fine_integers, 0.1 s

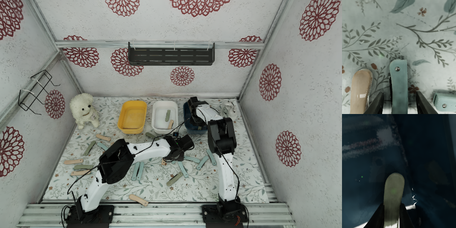R 491 -255 27, 25 -30 -92, -33 -92 21, 22. L 285 -82 14, 34 -5 -94, -11 -99 1, 43. Camera -125 -53 879, 64 -1 -77, -1 -100 1
49090,-25495,2661,28131,-4370,4286,2169,28501,-8176,1447,30603,-1716,5333,4327

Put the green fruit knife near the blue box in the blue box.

49201,-25600,2233,28138,-4372,4251,3406,28527,-8104,558,30697,-1756,5236,0
